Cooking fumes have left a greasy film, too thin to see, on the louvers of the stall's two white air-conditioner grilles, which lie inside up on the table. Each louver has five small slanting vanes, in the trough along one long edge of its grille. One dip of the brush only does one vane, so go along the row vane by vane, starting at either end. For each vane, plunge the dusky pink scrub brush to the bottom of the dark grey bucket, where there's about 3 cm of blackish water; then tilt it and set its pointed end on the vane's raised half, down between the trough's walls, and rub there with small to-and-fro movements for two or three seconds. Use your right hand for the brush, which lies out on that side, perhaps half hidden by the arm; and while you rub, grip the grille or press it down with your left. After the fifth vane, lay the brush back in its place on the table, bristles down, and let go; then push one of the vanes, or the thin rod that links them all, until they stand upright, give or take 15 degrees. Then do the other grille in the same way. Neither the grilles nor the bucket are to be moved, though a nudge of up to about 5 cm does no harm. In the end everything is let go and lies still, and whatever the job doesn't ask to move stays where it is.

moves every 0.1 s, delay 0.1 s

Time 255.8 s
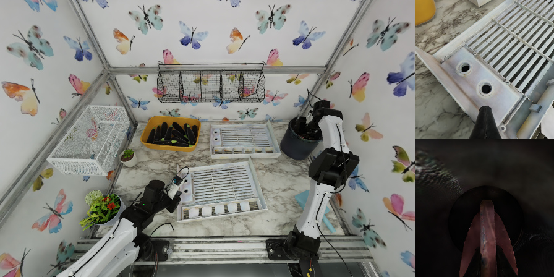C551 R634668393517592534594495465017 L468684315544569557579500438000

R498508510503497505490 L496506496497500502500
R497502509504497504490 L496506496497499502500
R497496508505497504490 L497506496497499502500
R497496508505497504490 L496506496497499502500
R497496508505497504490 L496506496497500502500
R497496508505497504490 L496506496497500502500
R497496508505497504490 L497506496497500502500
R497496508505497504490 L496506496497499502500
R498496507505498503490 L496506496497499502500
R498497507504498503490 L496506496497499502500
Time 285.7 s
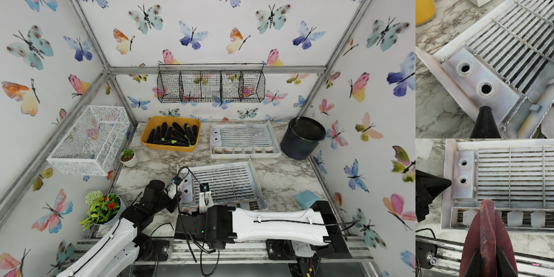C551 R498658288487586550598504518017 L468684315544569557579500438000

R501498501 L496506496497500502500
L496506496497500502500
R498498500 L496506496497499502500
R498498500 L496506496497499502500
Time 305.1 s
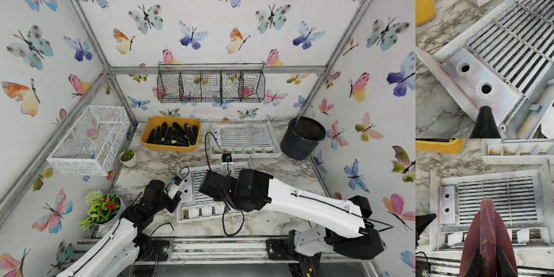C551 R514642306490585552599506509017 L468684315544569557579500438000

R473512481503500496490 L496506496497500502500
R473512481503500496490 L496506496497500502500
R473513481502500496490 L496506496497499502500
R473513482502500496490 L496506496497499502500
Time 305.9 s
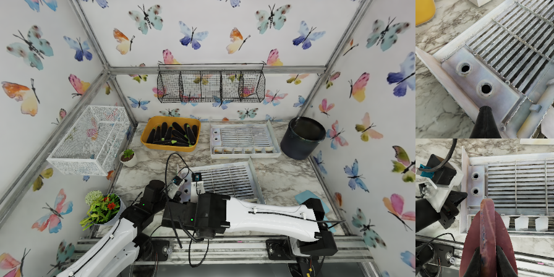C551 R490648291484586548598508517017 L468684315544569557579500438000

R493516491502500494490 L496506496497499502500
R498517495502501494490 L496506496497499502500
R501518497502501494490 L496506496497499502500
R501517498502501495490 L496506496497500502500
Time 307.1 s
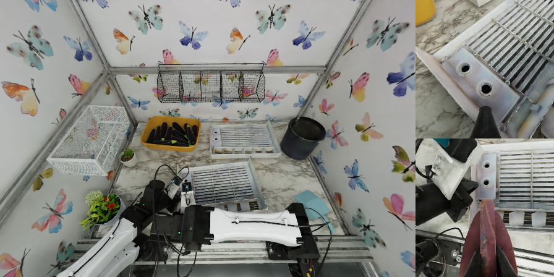C551 R483655286483586547598509518017 L468684315544569557579500438000

R508513501503501494490 L496506496497499502500
R508512501503501494490 L496506496497499502500
R508513501503501494490 L496506496497499502500
R508511501503501494490 L496506496497499502500
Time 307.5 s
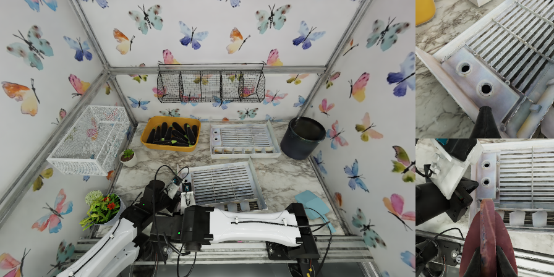C551 R483656286484587547598509518017 L468684315544569557579500438000

R506507502503501495490 L496506496497500502500
R505502503503501497490 L496506496497500502500
R504499504 L496506496497499502500
R503498503 L496506496497499502500
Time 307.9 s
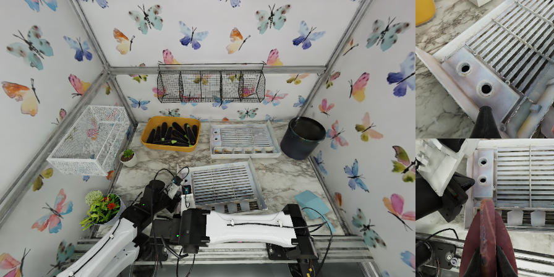C551 R484658286487586549598505518017 L468684315544569557579500438000

R502498501 L496506496497499502500
R502499501 L496506496497499502500
L496506496497499502500
L496506496497500502500
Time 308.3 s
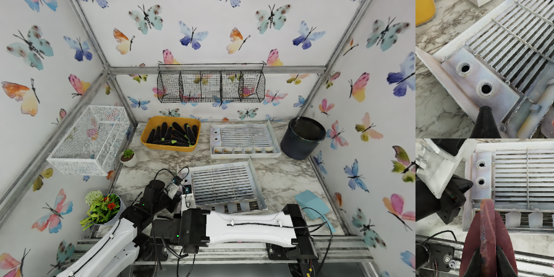C551 R484658286488586550598504517017 L468684315544569557579500438000

L496506496497500502500
L496506496497499502500
L496506496497499502500
R500502499 L496506496497499502500
R500506499499499500490 L496506496497499502500
R500507499 L496506496497499502500
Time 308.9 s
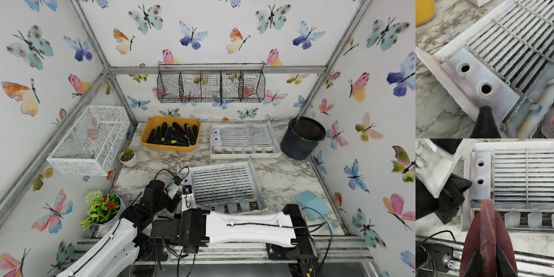C551 R485659286489586550598503517017 L468684315544569557579500438000

R499506499 L496506496497500502500
R497503499499499503490 L496506496497500502500
R497501499498499503490 L496506496497500502500
R497499499498499503490 L496506496497499502500
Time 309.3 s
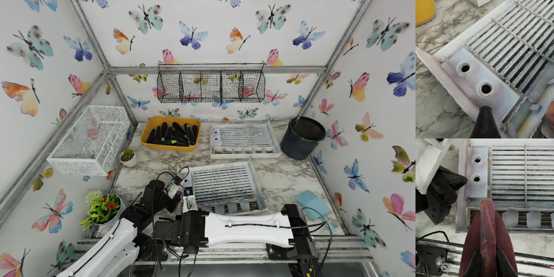C551 R486662286490586550598501517017 L468684315544569557579500438000

R496499499498499503490 L496506496497499502500
R490499503498499503490 L496506496497499502500
R484498507498499503490 L496506496497499502500
R489499501498499503490 L496506496497500502500
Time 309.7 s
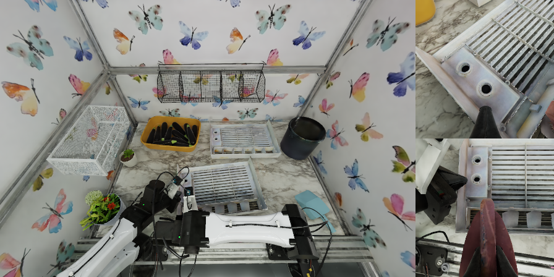C551 R486662287490586550598501518017 L468684315544569557579500438000

R495501494498499503490 L496506496497500502500
R505505487 L496506496497499502500
R511506484 L496506496497499502500
R504504490 L496506496497499502500
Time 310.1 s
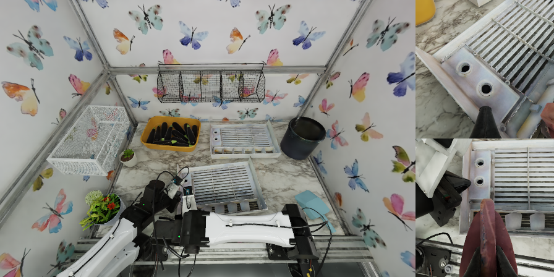C551 R485662286487584552598504518017 L468684315544569557579500438000

R496502498496500500490 L496506496497499502500
R488499505495500500490 L496506496497500502500
R483498509496499500490 L496506496497500502500
R490501503496499500490 L496506496497499502500
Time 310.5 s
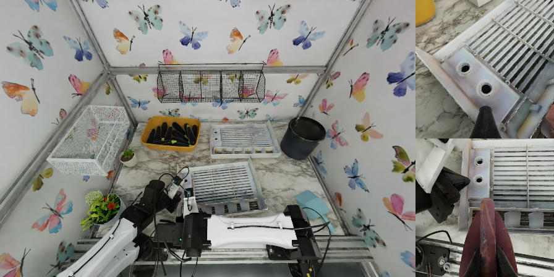C551 R485662286488585551598504518017 L468684315544569557579500438000

R501504494497499500490 L496506496497499502500
R509506485497498500490 L496506496497499502500
R514507481497498500490 L496506496497499502500
R507504488496499499490 L496506496497499502500
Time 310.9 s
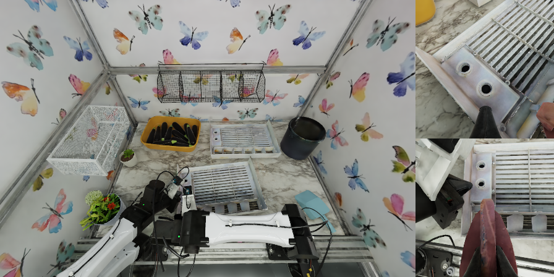C551 R484662287487584553598505517017 L468684315544569557579500438000

R497501497495499499490 L496506496497500502500
R488499505495500500490 L496506496497500502500
R482498509495499501490 L496506496497499502500
R490501504496499500490 L496506496497499502500
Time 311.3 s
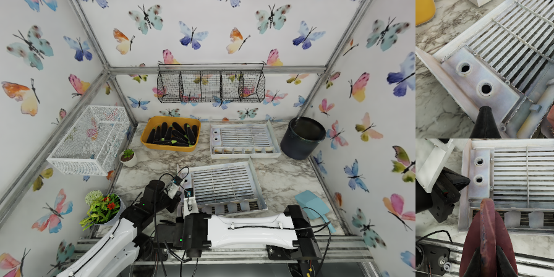C551 R485662286487585552598504518017 L468684315544569557579500438000

R501504494497499499490 L496506496497499502500
R508505485497498499490 L496506496497499502500
R513506481497498499490 L496506496497499502500
R507504488496499499490 L496506496497500502500
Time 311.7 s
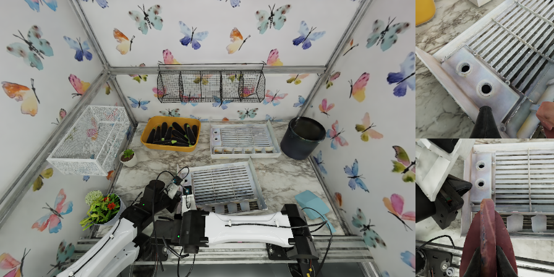C551 R484662287487584553598504517017 L468684315544569557579500438000

R498502496495499500490 L496506496497500502500
R489499505495500500490 L496506496497500502500
R483497508495499501490 L497506496497499502500
R490500502495499501490 L496506496497499502500
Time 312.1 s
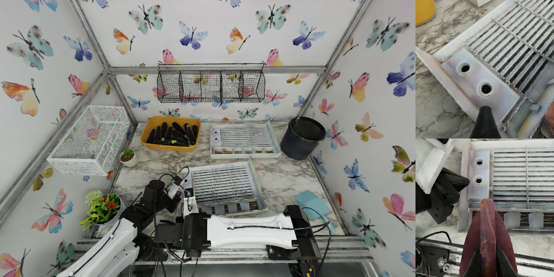C551 R484661287488585552598504517017 L468684315544569557579500438000

R501504493496498500490 L496506496497499502500
R504495490496498499490 L496506496497500502500
R504484491496498499490 L496506496497500502500
R506465494496499499490 L496506496497499502500
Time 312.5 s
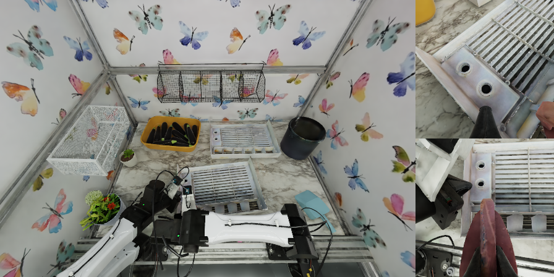C551 R485661287489585551599503517017 L468684315544569557579500438000

R505448498 L496506496497499502500
R516454505499503500490 L496506496497499502500
R530472511501506496490 L496506496497499502500
R543495516502509491490 L496506496497500502500
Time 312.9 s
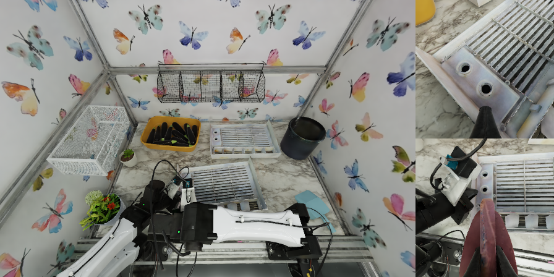C551 R485647287485585551598507517017 L468684315544569557579500438000

R549499522503511493490 L496506496497500502500
R550496525505512496490 L496506496497499502500
R547494525506512499490 L496506496497499502500
R543495525507511500490 L496506496497499502500
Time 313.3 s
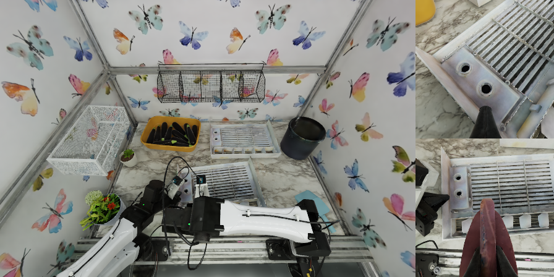C551 R501650294501584554600496505017 L468684315544569557579500438000

R540498525507511500490 L496506496497499502500
R539500525507511500490 L496506496497500502500
R539500526508511500490 L496506496497500502500
R539499525508511500490 L496506496497499502500
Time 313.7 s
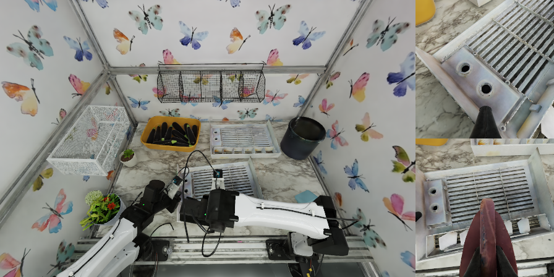C551 R513651300509581557600493496017 L468684315544569557579500438000

R539499526508511499490 L497506496497499502500
R539499526508511499490 L496506496497499502500
R540500525508511499490 L496506496497499502500
R541501525508511498490 L496506496497500502500
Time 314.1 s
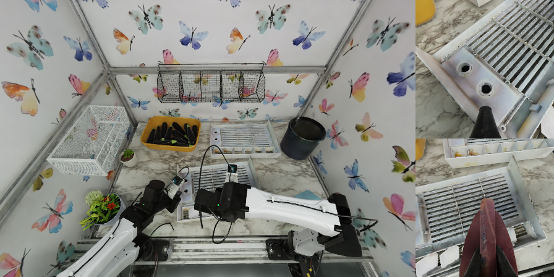C551 R527654309519577560598490482017 L468684315544569557579500438000

R540500525509511498490 L496506496497500502500
R540500525509511498490 L496506496497500502500
R540500524509511497490 L496506496497499502500
R541500524509511496490 L496506496497499502500
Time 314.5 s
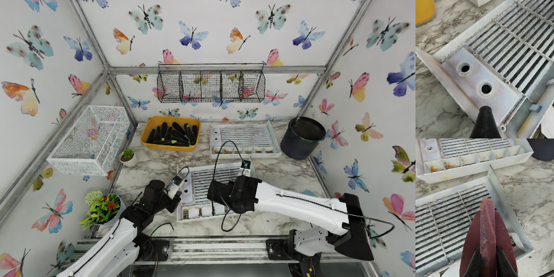C551 R540656316528573562594489469017 L468684315544569557579500438000

R541500524509511495490 L496506496497499502500
R542501523510511495490 L496506496497499502500
R543500522510511494490 L496506496497499502500
R543499521510511494490 L496506496497500502500
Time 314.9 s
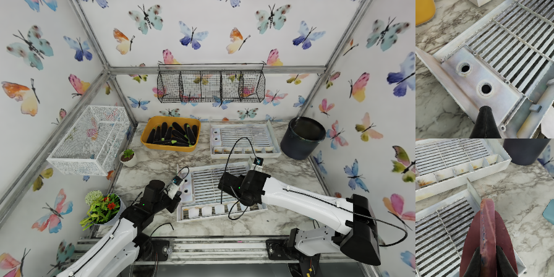C551 R553658322539568562589490455017 L468684315544569557579500438000

R546500520510513492490 L496506496497500502500
R548502519509514490490 L496506496497499502500
R544500518510513491490 L496506496497499502500
R543498519511513492490 L496506496497499502500
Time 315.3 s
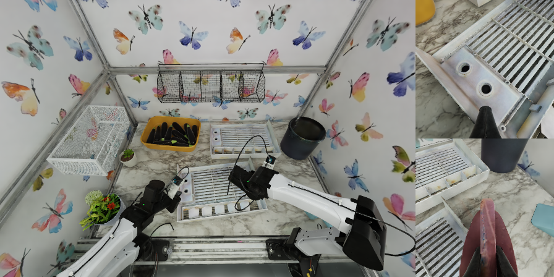C551 R568662327553562558579488440017 L468684315544569557579500438000

R544497519511513492490 L496506496497499502500
R544497519511513491490 L496506496497499502500
R544497519511513491490 L496506496497499502500
R543497519511513490490 L496506496497499502500
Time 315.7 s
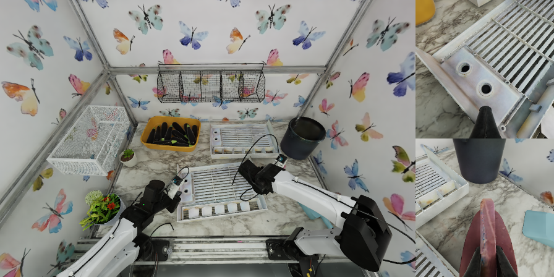C551 R582664332565555553568489427017 L468684315544569557579500438000

R544497520512513490490 L496506496497500502500
R544498520511514490490 L496506496497500502500
R543499520511514489490 L496506496497499502500
R543499521510514489490 L496506496497499502500
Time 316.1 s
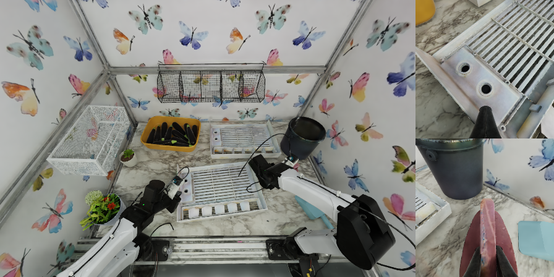C551 R596666336576547545554493416017 L468684315544569557579500438000

R543500521510514489490 L496506496497499502500
R543500521510514489490 L496506496497499502500
R543501521510514489490 L496506496497499502500
R542502521510514489490 L496506496497499502500
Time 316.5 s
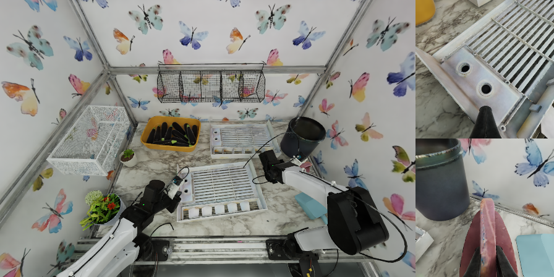C551 R608668341584540536541495409017 L468684315544569557579500438000

R538508522510513490490 L496506496497500502500
R532512521509512491490 L496506496497500502500
R521508517508508493490 L496506496497499502500
R514509514507506495490 L496506496497499502500
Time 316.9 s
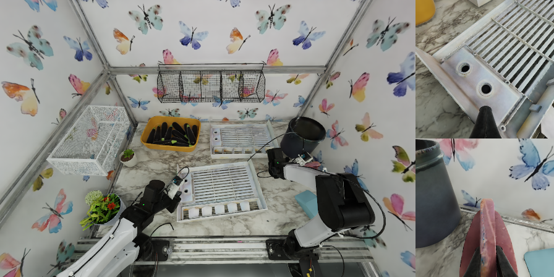C551 R620676346591533526528496404017 L468684315544569557579500438000

R510507513507505495490 L496506496497499502500
R510509512506505495490 L496506496497499502500
R510509511505505496490 L496506496497499502500
R508502510505504496490 L496506496497499502500
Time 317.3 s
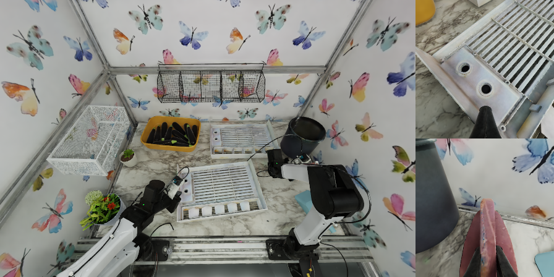C551 R622681348592531524526497403017 L468684315544569557579500438000

R506499509506503496490 L496506496497500502500
R505498509506503496490 L496506496497500502500
R505499508505503496490 L496506496497499502500
R505501506504503496490 L496506496497499502500
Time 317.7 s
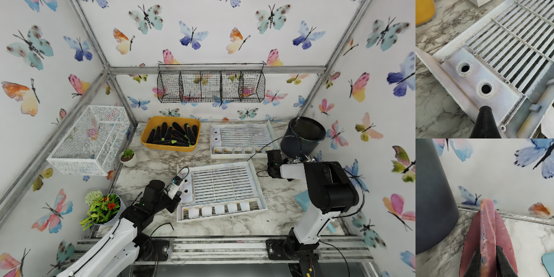C551 R622684349592530524525499403017 L468684315544569557579500438000

R505502506503503497490 L496506496497499502500
R505504506503502497490 L496506496497499502500
R504503505502502498490 L496506496497499502500
R504502505 L496506496497499502500
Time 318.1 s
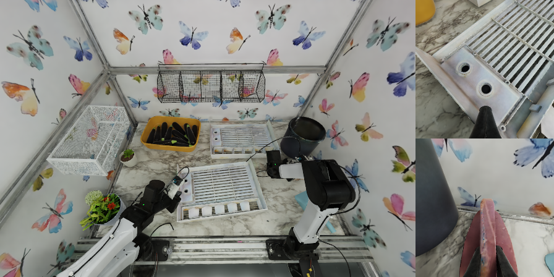C551 R623684350593528523524500403017 L468684315544569557579500438000

R503502504 L496506496497500502500
R503502504 L496506496497500502500
R503502504 L496506496497499502500
R503502504 L496506496497499502500
R502501504 L496506496497499502500
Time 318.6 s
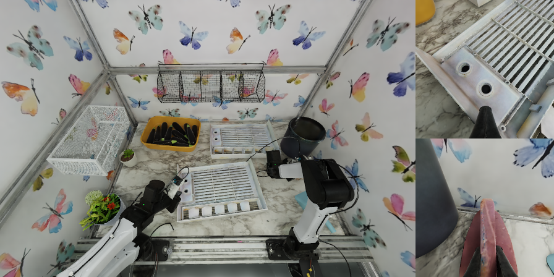C551 R623685350594527522523501403017 L468684315544569557579500438000

R501501503 L496506496497499502500
R500501502 L496506496497499502500
L496506496497499502500
L496506496497500502500
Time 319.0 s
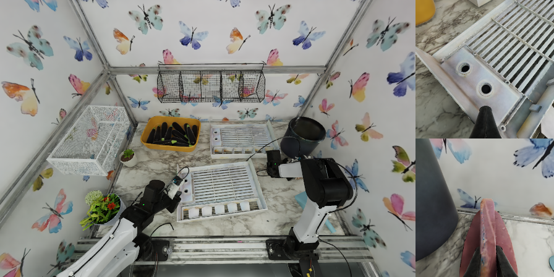C551 R624685350594527522522501403017 L468684315544569557579500438000

L496506496497499502500
L496506496497499502500
L496506496497499502500
R500500501500500500532 L496506496497499502500
R500500501500500500532 L496506496497499502500
R500501500500500500525 L496506496497500502500
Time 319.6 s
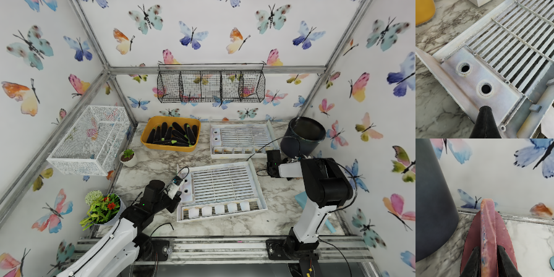C551 R624684351594526522522503403047 L468684315544569557579500438000

R500503497 L496506496497499502500
R500504497 L496506496497499502500
R500504497 L496506496497499502500
R498496496 L496506496497499502500
R496488496498499499500 L496506496497499502500
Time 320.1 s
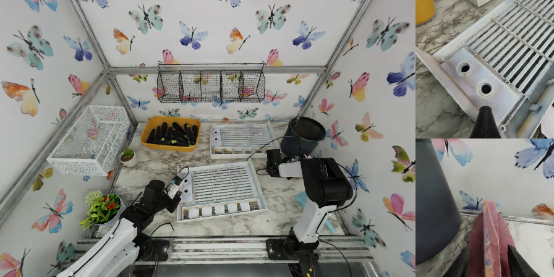C551 R624684351594526522522502403047 L468684315544569557579500438000

R490471495497497498500 L496506496497500502500
R486453496498495497500 L496506496497499502500
R480452495497488499500 L496506496497499502500
R477462493494482501500 L496506496497499502500
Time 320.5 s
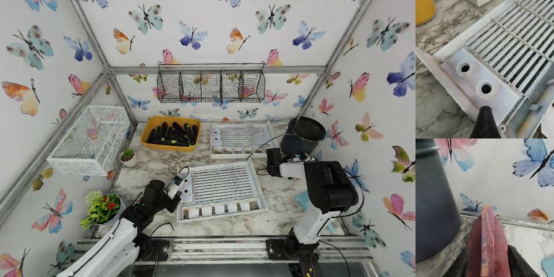C551 R622677350594525524525500403047 L468684315544569557579500438000

R477481490489477502492 L496506496497499502500
R475494494487474505492 L496506496497499502500
R474499499488472506492 L496506496497499502500
R472499502490470507500 L496506496497500502500
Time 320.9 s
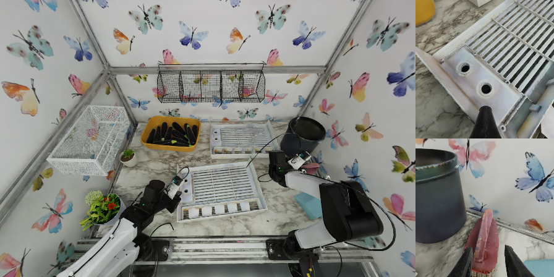C551 R616670345586530541545490411038 L468684315544569557579500438000

R471499501490469508494 L496506496497500502500
R470499502491469508495 L496506496497499502500
R468499502491469508493 L496506496497499502500
R467502499489468508495 L496506496497499502500
